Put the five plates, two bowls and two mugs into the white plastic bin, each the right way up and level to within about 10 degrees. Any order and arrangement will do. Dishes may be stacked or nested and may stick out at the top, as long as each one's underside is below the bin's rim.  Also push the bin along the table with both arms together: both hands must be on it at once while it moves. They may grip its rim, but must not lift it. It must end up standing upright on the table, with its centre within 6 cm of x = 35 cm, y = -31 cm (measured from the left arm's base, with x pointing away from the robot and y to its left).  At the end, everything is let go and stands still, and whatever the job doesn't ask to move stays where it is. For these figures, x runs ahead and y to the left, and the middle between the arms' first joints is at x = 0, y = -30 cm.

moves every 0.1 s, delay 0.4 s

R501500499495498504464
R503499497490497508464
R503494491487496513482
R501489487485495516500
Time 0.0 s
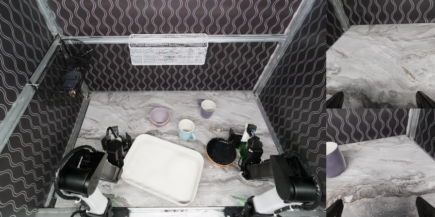C551 R601701372513527595598508484093 L440706369478531593597511520094

R497498478480494521500
R494508471475493524500
R489517461471492531500
R484522453469492537500
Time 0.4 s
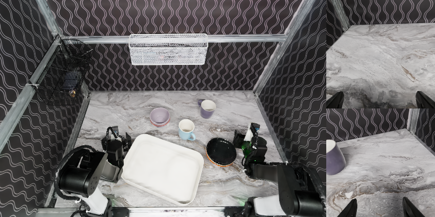C551 R603698370509535593598515485058 L440706369478531593597511520094

R475518446471494543500
R467511442473496547500
R460507442477498550500
R459504444479500551500
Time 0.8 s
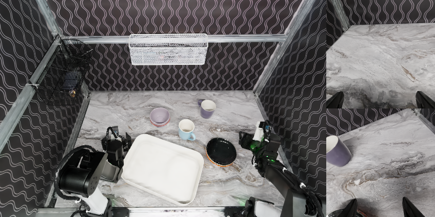C551 R605698361495555584592535482058 L440706369478531593597511520094

R460506452483501548500
R461506458486501544500
R465504468491501535500
R471501475494500527500
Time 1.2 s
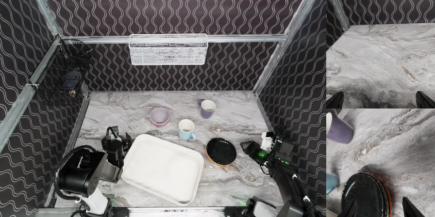C551 R600702345470565570569566468058 L440706369478531593597511520094

R479496485497499518500
R485495491498499512500
R488496494499499509500
R490497495499499507500
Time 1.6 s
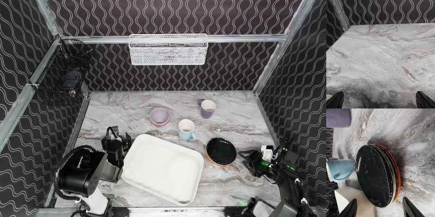C551 R593704336452559565542580457058 L440706369478531593597511520094

R491498495499498506500
R492499495499498505500
R493499495499498504500
R495500497
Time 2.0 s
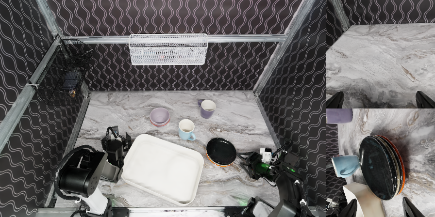C551 R591703335449557565537582456058 L440706369478531593597511520094

R497500498
hold
hold
hold
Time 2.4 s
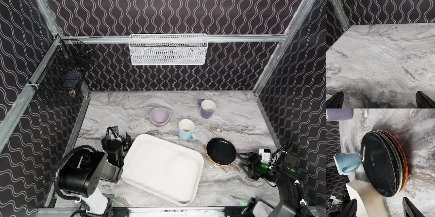C551 R589703334446555563534583456058 L440706369478531593597511520094

hold
R500510502502500501500
R500520503504501503500
R499529506506501504500
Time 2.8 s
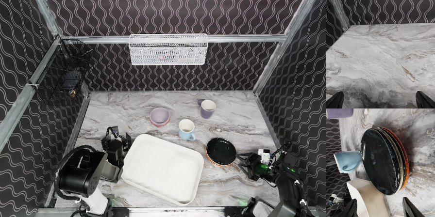C551 R589703333445555563534583456058 L440706369478531593597511520094

R501529511509501504500
R501519520511501501500
R500510526512501499500
R499499530512501497500
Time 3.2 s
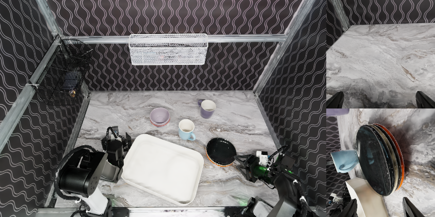C551 R587710332442553562530584455058 L440706369478531593597511520094

R497497530509502497500
R498498526506504498500
R500499525504505498500
R505499519503506497500
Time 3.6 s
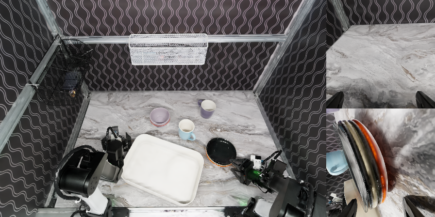C551 R584717335439547564526588461058 L440706369478531593597511520094

R508499514502506497500
R509500510501506497500
R508500508501505497500
R507500508501504497500
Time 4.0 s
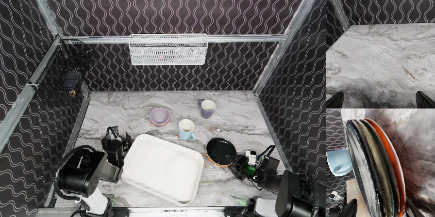C551 R581717340437543565526590465058 L440706369478531593597511520094

R507500507501504497500
R505500506501503497500
R505500505501502497500
R504500504501502497500
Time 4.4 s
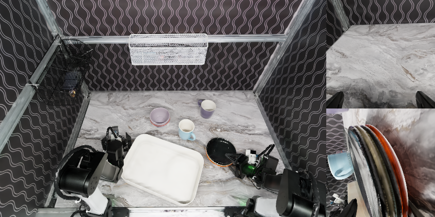C551 R582717341439544567525590464058 L440706369478531593597511520094

R503500503
hold
hold
R498500499
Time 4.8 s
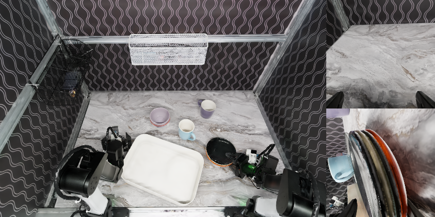C551 R583717342442544568526590464058 L440706369478531593597511520094

R498500499
R498500499
R498500499
R498500499
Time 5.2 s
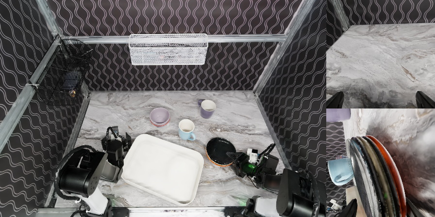C551 R583717342443545569527589464058 L440706369478531593597511520094

R498500499
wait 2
R500503497499499501460 L500500500500500500460
R501506496499499501460 L500500500500500500460
R501504497502499501461 L500500500500500500473
R504509496500500499468 L500500500500500500493
R502503498502499499468
R501498500504498499468
R500487504509496500490
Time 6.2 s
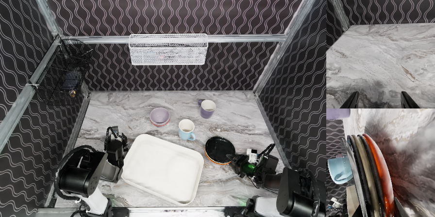C551 R583717342441544568526590465032 L440706369478531593597511520052

R498477508514494500490
R496461509520491501490
R493444511526489502490
R492425509527488503490
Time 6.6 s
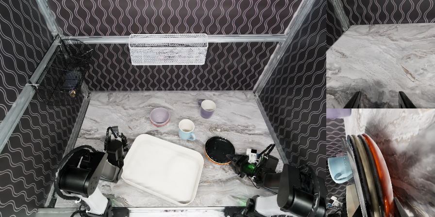C551 R583717342441543568527590467032 L440706369478531593597511520049

R491412507526488504490
R490400507525487504490 L499492500497501498500
R490392508523487505490 L499485500493502497500
R480390509522488504490 L500475502490502494500
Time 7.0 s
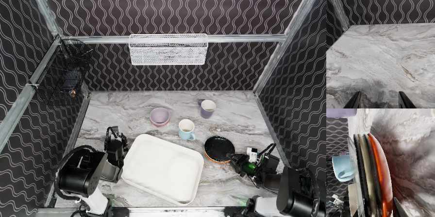C551 R582714343441540570527592470031 L440706369478531593597511520049

R470392508521490503490 L501471505487503493500
R453401511523492503490 L507481505481504491500
R447407516525496504490 L511493503474505491500
R446412521527502507490 L524503508468506488500
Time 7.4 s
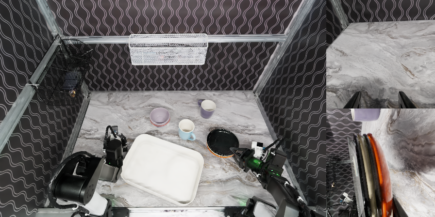C551 R583695345441535573526594476031 L440701369480534592598509518049

R450406527531507510490 L533507512465506486500
R450398529535511515490 L545512518462507484500
R446390530537512520490 L554520518459507483500
R440386525535511524490 L556521516459507483500
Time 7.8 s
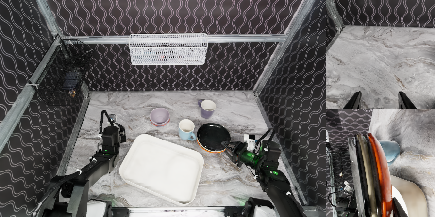C551 R563687343433537564526593474031 L443691374487548587599503513049

R435379522534511529490 L554518512460506484500
R431375517533511533490 L548514508463505485500
R427372515532512537490 L545511505464505485500
R426380508527512537490 L540510500467505487500
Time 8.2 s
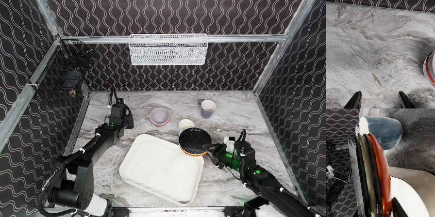C551 R543692340435546560532589467031 L458692387502574567599491507049

R425385505523512538490 L537509497469505488500
R426390505521513539490 L530508490473504491500
R425393506519514540490 L524506487477503492500
R437410513517514539490 L514504482482502495500
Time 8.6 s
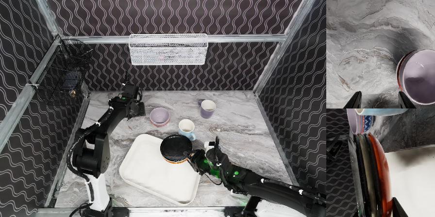C551 R521695333435550557539587469031 L472694399517589542597478506049

R448426518514514538490 L507502481487501497500
R464441525513514537490 L503501482490500499500
R473452530512514534490 L502500487493500499500
R477451531513513534490 L502499491495500499500
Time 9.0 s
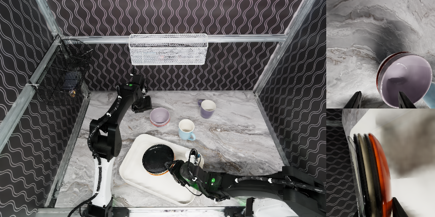C551 R502699322435553555545585471031 L480696402526593525596471507049

R477451530513512534490 L503499492496500499500
R479454526512510531490 L502500494497500499500
R482460524510509527490 L502501496
R486465521509507524490 L501501498
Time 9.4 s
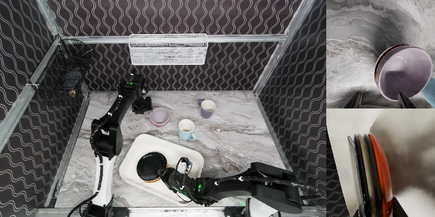C551 R497711321437554555544584468031 L480696399527594520595471508049

R488470519508506522490
R489473517508505520490
R490475515507504518490
R494484512504503511490
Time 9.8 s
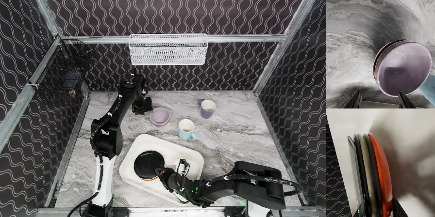C551 R494713323433547558535588470031 L480696397528594518595470509049

R498492509502503504490
R503502507500502498490
R508511505498502493490
R507511505498502493490
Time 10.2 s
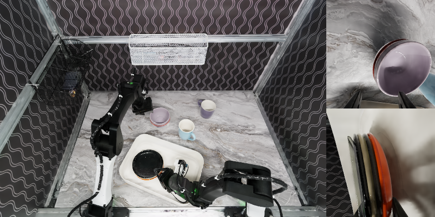C551 R492714324431541559529591471031 L481696397528594518595470509049

R507510505499502494490
R507510505499502494490
R508510505499502494490
R508510505499502494490
R508510505499502494490
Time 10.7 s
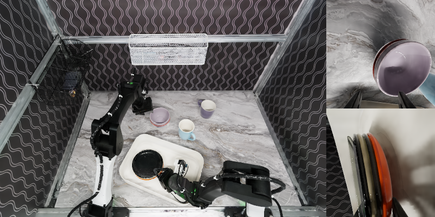C551 R492714324431542559530591471031 L481696397528594518595470509049

R507509505499502495490
R507509505499502495490
R507508504499502495490
R507508504499502496490
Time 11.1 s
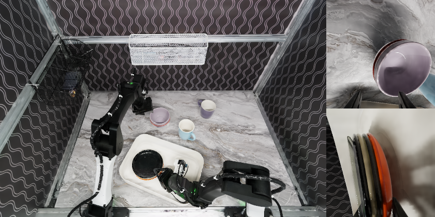C551 R492715324431542559530591471031 L481696397528594518595470509049

R507507503499501496490
R507507503500501497490
R506506502
R506505502
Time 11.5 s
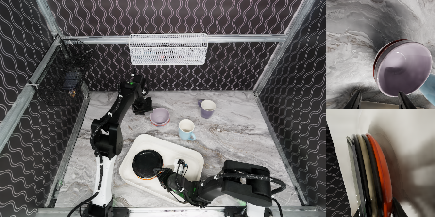C551 R492715324432544559532590470030 L481696397528594518595470509049

R505505502
R505505501
R505505501
R505505501
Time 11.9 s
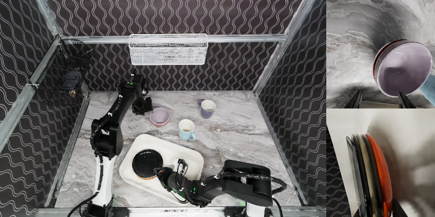C551 R492715325432544559532590470030 L481696397528594518595470509049

R504504501
R504504501
R503504500
R503504500
R502503500
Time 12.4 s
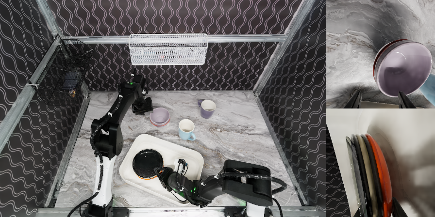C551 R493715325432544559532590470030 L481696397528594518595470509049

R502503500
R501503500
R501502500
R501502500
R501502500
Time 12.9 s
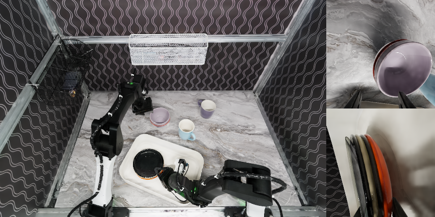C551 R494716325433544559532590470030 L481696397528594518595470509049

R500502500
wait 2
R500501499500501500516 L504510501498500500500
R500501500500500500517 L507521502496501500500
R507498493499500499515 L509534502495501501500
R509490484498498501500 L511545503493501501500
R515479477496497499500 L510549504493501500500
R515468471494496499500 L508549503494501500500
R508452472492494499500 L506540503495501500500
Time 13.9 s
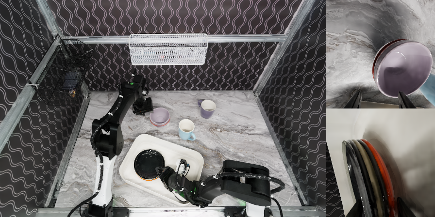C551 R496717326436546562534589469044 L482699397528595516595471509049

R501440476491494501500 L505532502496500499500
R503433493492493500500 L505521502
R503428506493491499500 L504514501
R511440527495486497500 L503511500
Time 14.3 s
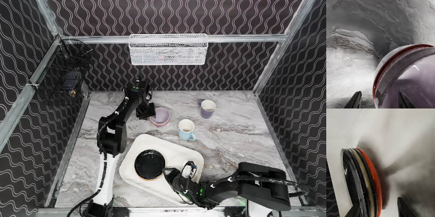C551 R507715321445556562545582465045 L484712397526596510596473510049

R517454541498482495500 L503511498
R518466547500477493500 L503511498
R511465549502472494500 L502511497497500500500
R502458555505469497500 L502510497
